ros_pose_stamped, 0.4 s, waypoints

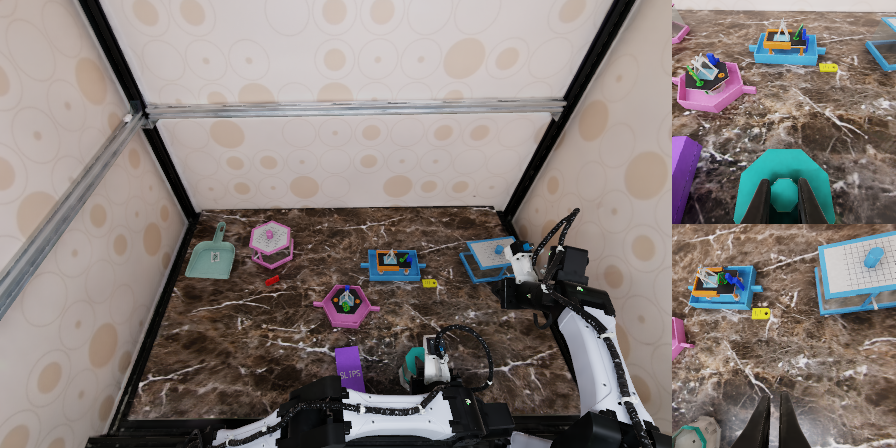R 329 -336 198, 59 23 -77, 13 -97 -19, 8. L 185 -150 119, 86 7 -51, 8 -100 0, 18. Camera -109 38 907, 67 2 -74, 2 -100 -1
right_pose: {position: {x: 0.3288, y: -0.3364, z: 0.1980}, orientation: {x: -0.940, y: -0.030, z: -0.320, w: 0.112}}
right_gripper: {position: 0.0080}
left_pose: {position: {x: 0.1846, y: -0.1503, z: 0.1191}, orientation: {x: -0.869, y: -0.033, z: -0.494, w: 0.022}}
left_gripper: {position: 0.0178}

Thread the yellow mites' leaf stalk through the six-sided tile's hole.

right_pose: {position: {x: 0.3288, y: -0.3364, z: 0.1980}, orientation: {x: -0.941, y: -0.029, z: -0.319, w: 0.111}}
right_gripper: {position: 0.0077}
left_pose: {position: {x: 0.1849, y: -0.1502, z: 0.1131}, orientation: {x: -0.868, y: -0.034, z: -0.496, w: 0.021}}
left_gripper: {position: 0.0000}
